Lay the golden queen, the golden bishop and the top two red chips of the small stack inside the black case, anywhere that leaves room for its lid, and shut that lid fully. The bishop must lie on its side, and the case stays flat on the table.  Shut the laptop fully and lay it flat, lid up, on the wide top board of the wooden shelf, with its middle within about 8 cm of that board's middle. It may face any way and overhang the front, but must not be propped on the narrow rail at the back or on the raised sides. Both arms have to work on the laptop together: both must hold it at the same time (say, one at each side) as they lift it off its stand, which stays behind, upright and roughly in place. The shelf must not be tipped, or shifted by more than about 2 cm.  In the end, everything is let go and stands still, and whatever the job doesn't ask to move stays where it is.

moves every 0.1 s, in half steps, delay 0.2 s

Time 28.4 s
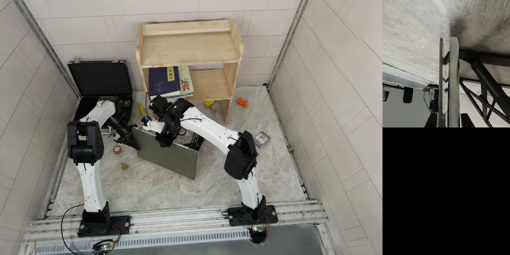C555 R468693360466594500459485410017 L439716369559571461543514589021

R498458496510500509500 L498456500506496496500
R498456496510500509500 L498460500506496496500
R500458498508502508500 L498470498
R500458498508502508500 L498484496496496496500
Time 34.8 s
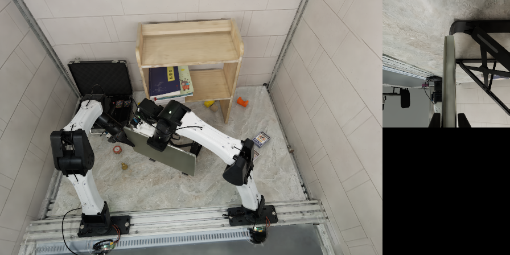C555 R465678351471594516459503409015 L436701365565571473541496591020

L498506500496498504514
R498500496 L498508500494498504508
R498500496 L498508500494498504500
R498502496 L496508500496498504500
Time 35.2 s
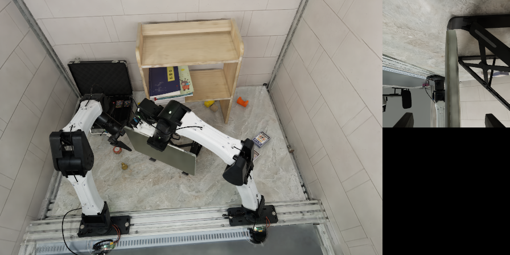C555 R465678352471594517459504409015 L437700365566571474542493590066

R498500496 L496508500496498504500
L496508500496498504500
R525488487498502502490 L490518503499498512500
R549476477496506504490 L483528509505498520500
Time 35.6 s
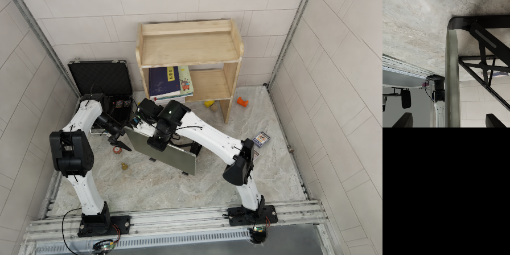C555 R465678352471594517459504409015 L437700365566571474542494591066

R551474475496506504490 L483528511507498518500
R566454468491516510490 L477536515513500523500
R570444466489526515490 L471542522521500525500
R564454467487526515490 L472540527525502523500
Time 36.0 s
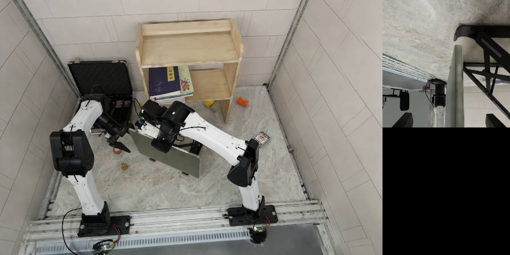C555 R470678350473595515458502409015 L435702364561574472541501591066

R556460469485528515490 L459548524531504520500
R546466472485530515490 L447556521535506518500
R539470474483532517490 L437568517537508516500
R533466476483532519490 L427574522539508514500
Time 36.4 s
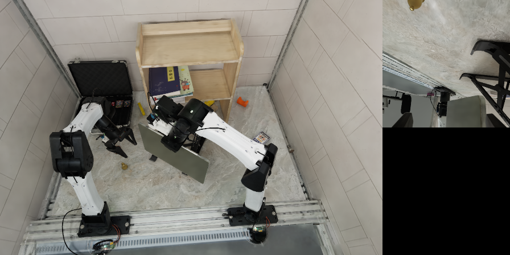C555 R479671347468594515447496415015 L431706358554577466542510590066

R529458478485530523490 L426578526541510512500
R523454479487530525490 L426580526543512512500
R515464481489522521490 L444566535543512512500
R511452483490526528490 L461548548543512510500
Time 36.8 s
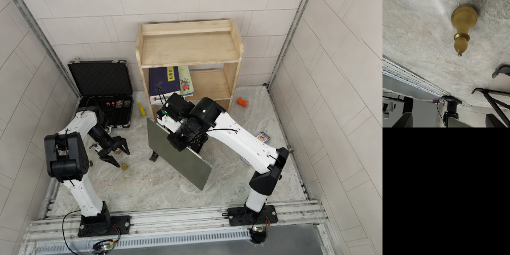C555 R484666345464592515436487425015 L422714351550578464542514590066

R509440484490532534490 L475534561544510508500
R507422486492536542490 L481528561542508508500
R503404488495538550490 L481526559540504508500
R497390490497538556490 L483524559538504508500
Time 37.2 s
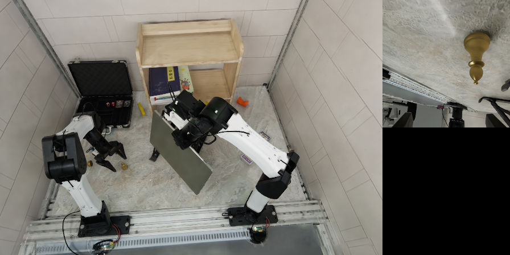C555 R487660343457589517428478435015 L419718348548580464545513589066

R490378493501536560490 L483524557538504506500
R484370497504536564490 L485522555536502506500
R484364501508536567490 L487522551532502506500
R482390503509526555490 L489520547526500505500
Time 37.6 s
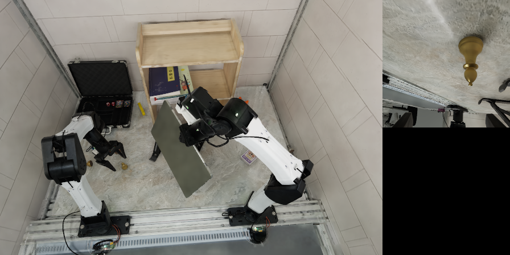C555 R491649341447581524422464450015 L418719350547582467546509588066

R484386503511526557490 L492516542522500503500
R486378505513528561490 L494514534516500503500
R488364505514532567490 L497510526512500501500
R494348508516536573490 L497506518508500500500
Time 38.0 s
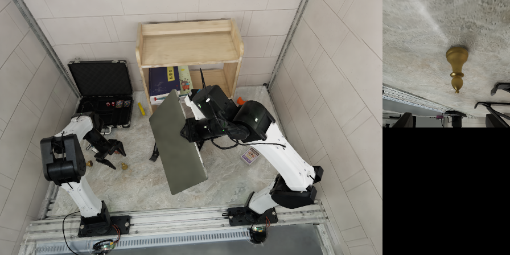C555 R492639339438572532422451460015 L417720353546585473546503589066

R497340514518540577490 L499504510
R501338520518542579490 L500502504
R504344528518544579490
R506346534518546579490
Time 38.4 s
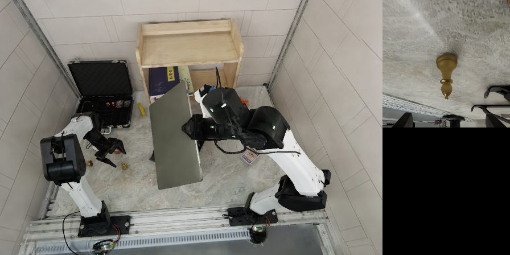C555 R493631337433562541426440469015 L416721356545586477546499589066

R508348544520548581490
R509348549520550581490
R513350557519552583490
R515356563520552581490
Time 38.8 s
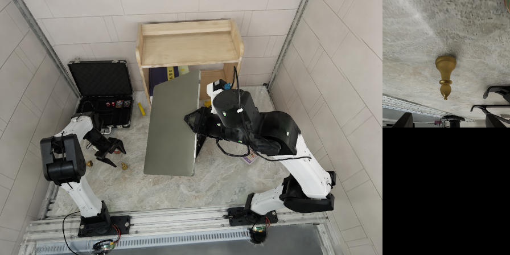C555 R495619340432545557435427480015 L416721356545586478546499589066

R516362567520554581490
R518368569520554581490
R522372575520556581490
R524378581520556581490
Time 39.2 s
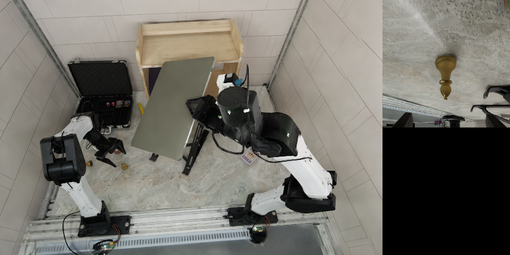C555 R497612346437532571445417488015 L416721356545586478546499589066

R523388585522558579490
R523402589522558575490
R523418589520558573490
R525428588520558571490
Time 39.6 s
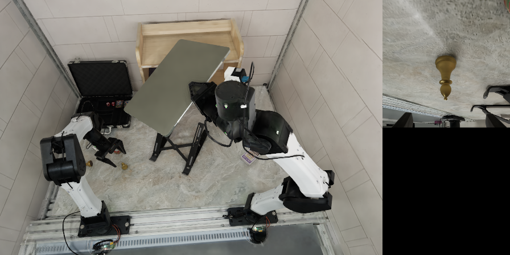C555 R499605355450518585459409495015 L416721356545586478546499589066

R528440582520556567490
R530448572523552563490
R531450558523544559490
R530452544521538555490
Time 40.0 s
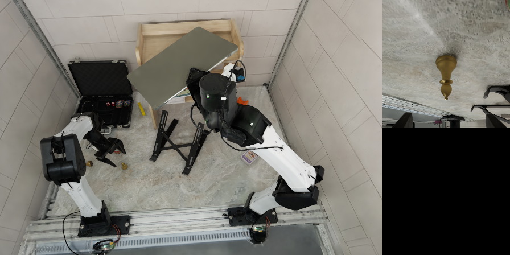C555 R499605371475509596473404502015 L416721356545586477546499589066

R528452532521532551490
R525454523521526549490
R523458519520522543490
R519462517520520541490
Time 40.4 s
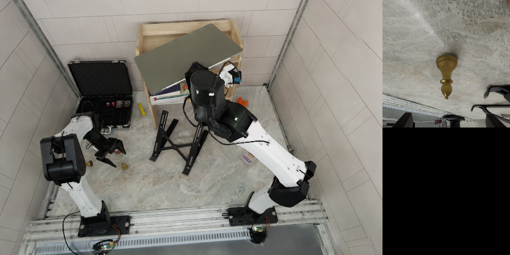C555 R501606378490505599481402503015 L416721356545586477546499589066

R517464517518518539490
R515468515518516537490
R513468515516516535490
R513468511516514533490
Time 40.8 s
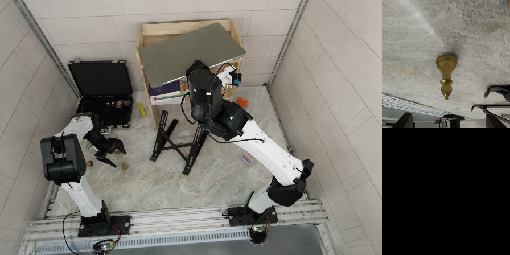C555 R503606381497503600486401502015 L416721356545586477546499589066

R512464507516512533490
R512460503518508531490
R512458501518506531490
R512458499518506531490
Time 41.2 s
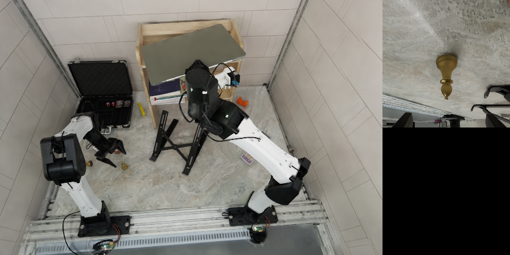C555 R503608383501503600488401503015 L416721356545586477546499589066

R512460499516506529490
R512460497517504527490
R510462497515504525490
R506468496513502521490
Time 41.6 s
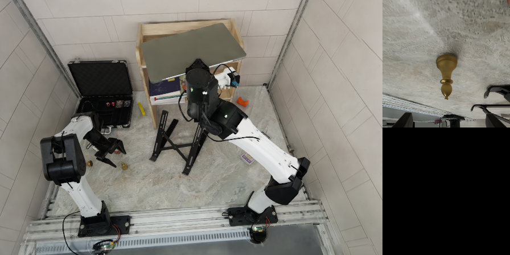C555 R503607384503501600491400501015 L416721356545586477546499589066

R506472496509500517490
R502478496507498512490
R500484496506496506490
R500490496
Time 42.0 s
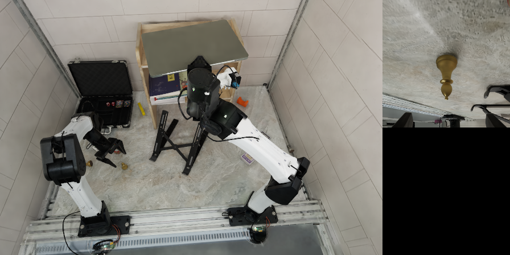C555 R504604384506497600499400497015 L416721356545586477546499589066

R500494496
R500498496
hold
hold
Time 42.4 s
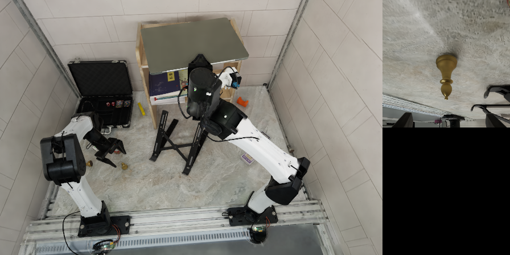C555 R505603384506495600503400495015 L416721356545586477546499589066

hold
R496502502
R496502502
R496504502
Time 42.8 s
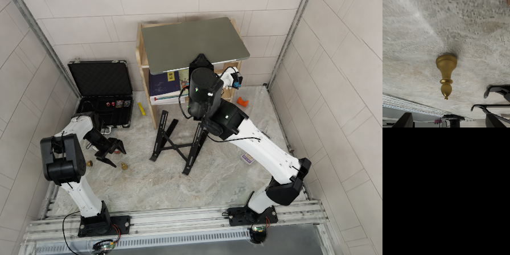C555 R505602383506495600503400495015 L416721356545586477546499589066

R498504502
R498504502
hold
hold
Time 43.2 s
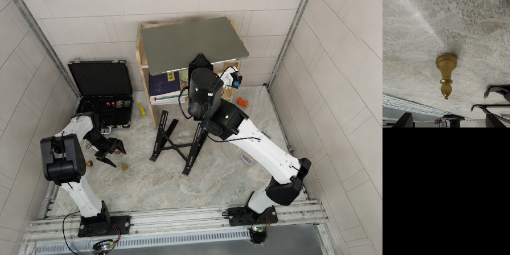C555 R505602383505495600502400495015 L416721356545586477546499589066

hold
R495520524498508500490
R489540545500514500490
R487542547500514500490
R477556561498516500490
R470560566500516500490
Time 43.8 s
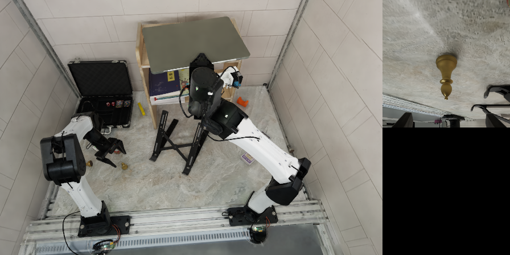C555 R506604386508494600502400494015 L416721356545586477546499589066

R477544553502514502490
R477546555504514504490
R483544559504518504490
R489530549506516506490
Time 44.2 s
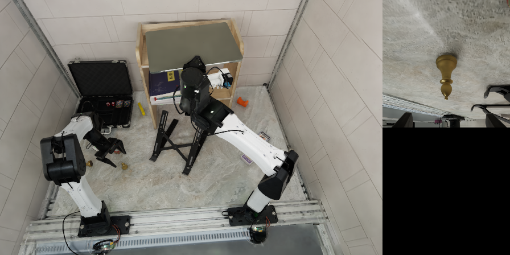C555 R502613395513496599499400496015 L416721356545586477546499589066

R491538550504516506490
R491540546502514504490
R494532538502510506490
R494534534500508506490
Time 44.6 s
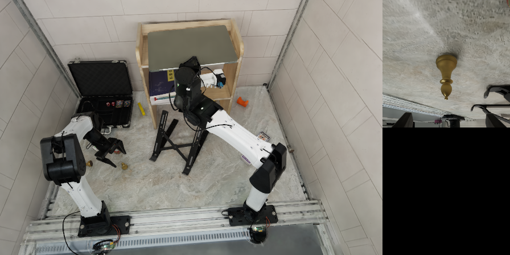C555 R500619402519496598498400496015 L416721356545586477546499589066

R494536530500506504490
R493534526500504506490
R491532524500504506490
R489532519500502506490
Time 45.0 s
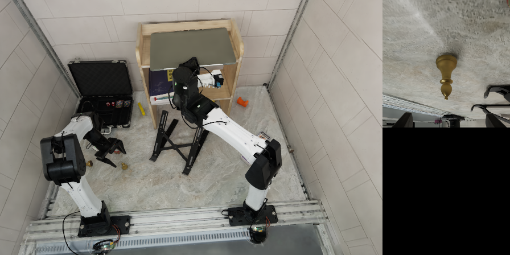C555 R501623407522497597498400497015 L416721356545586477546499589066

R489530517
R489530515500502506490
R491528516
R491530516500502506490
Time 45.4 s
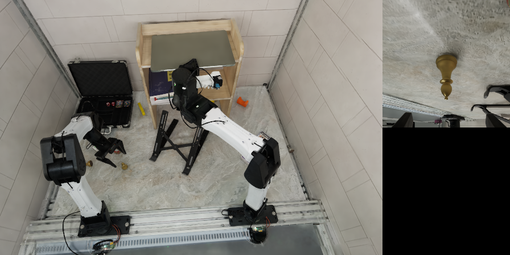C555 R500627408523498597498400498015 L416721356545586477546499589066

R493528516
R493522514
R491518512
R491516510
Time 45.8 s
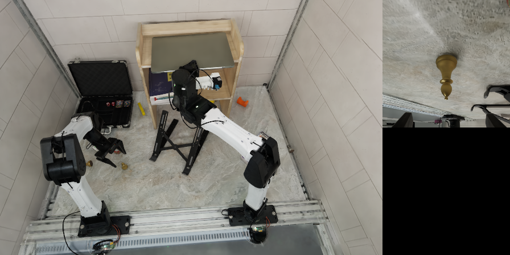C555 R500629409523499597498400499015 L416721356545586477546499589066

R491516510
R491516510
R494514508
R498510504
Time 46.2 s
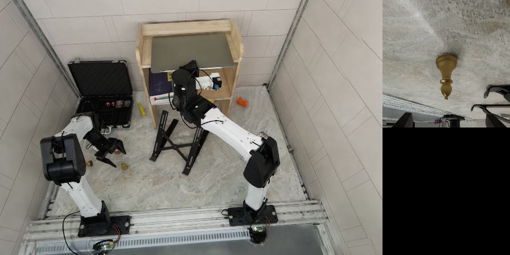C555 R500629410523498597500400499015 L416721356545586477546499589066

R498508502
R498508502
R498508502
R498510502496500498537 L504512496500500500476
